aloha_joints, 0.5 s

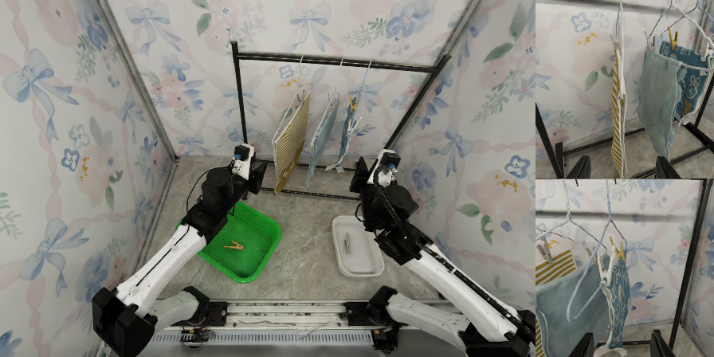R joints 37 55 58 4 48 -4, 315 -221 431, 98 -18 7, -17 -98 -2, 39. L joints -31 66 61 3 0 -1, 349 99 393, 86 -51 -4, -51 -86 2, 43. Camera -119 76 893, 63 -1 -78, 0 -100 1
[-0.535, 1.144, 1.060, 0.055, -0.005, -0.015, 0.47, 0.653, 0.965, 1.008, 0.073, 0.830, -0.065, 0.42]

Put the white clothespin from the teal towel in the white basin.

[-0.794, 1.340, 1.179, 0.179, -0.290, -0.034, 0.47, 0.158, 1.019, 1.016, 0.066, -0.024, 0.051, 0.41]
